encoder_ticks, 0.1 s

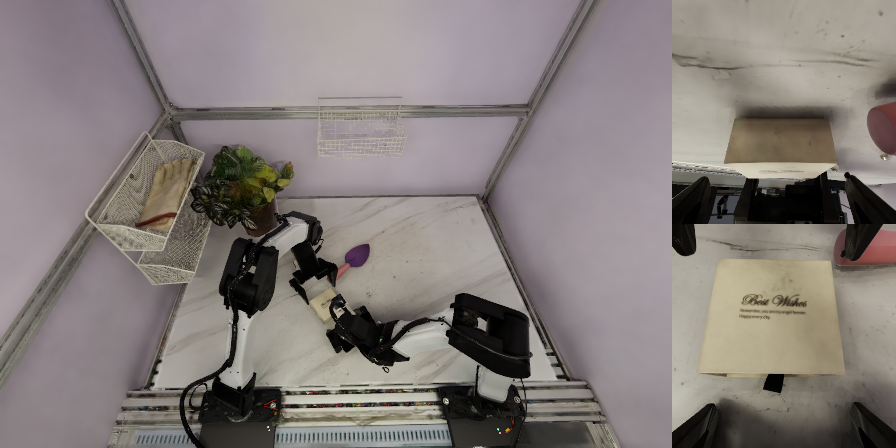R joints 67 105 43 12 23 23, 210 42 15, 57 39 -72, 58 -81 2, 91. L joints -22 125 96 -79 25 -53, 293 109 58, -43 -29 -85, 57 -82 -1, 92. Camera -117 63 888, 63 -1 -77, -2 -100 0
2807,3244,2532,2186,2304,2310,91,1794,3476,3141,1145,2334,1446,92

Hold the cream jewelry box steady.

2828,3185,2495,2191,2329,2326,91,1788,3476,3110,1190,2336,1433,92
